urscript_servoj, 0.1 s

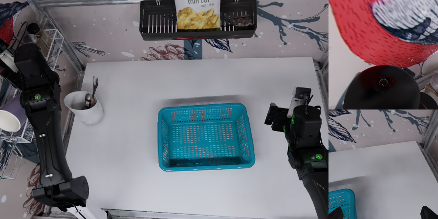R joints 7 71 66 -25 11 9, 392 -292 276, 85 -8 -52, -12 -99 -5, 85. L joints 16 106 126 -33 -47 -9, 437 553 466, 43 89 -16, 90 -44 -1, 53. Camera -1 -2 1057, 44 12 -89, 6 -99 -10
servoj([0.1153, 1.2447, 1.1446, -0.4309, 0.1858, 0.1536]) # right
rq_move(6) # right
servoj([0.2876, 1.8533, 2.2025, -0.5773, -0.8273, -0.1614]) # left
rq_move(98) # left

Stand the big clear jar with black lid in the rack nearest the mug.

rq_move(7) # right
servoj([0.2909, 1.7735, 2.0231, -0.4300, -0.8036, -0.1652]) # left
rq_move(216) # left
